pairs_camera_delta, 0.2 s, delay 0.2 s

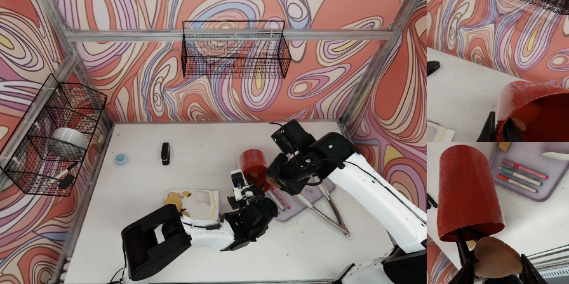R 181 114 725, -21 39 90, 74 66 -12, 50. L 87 115 808, -14 -70 70, 94 -31 -12, 11. Camera 890, -1 -64 -77

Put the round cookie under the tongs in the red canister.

R: position x=-18 y=-11 z=-2 rotation rx=+3.3 ry=+0.1 rz=+1.7 grip=-10 | L: position x=+0 y=+0 z=+0 rotation rx=+0.0 ry=-0.1 rz=-0.1 grip=-10
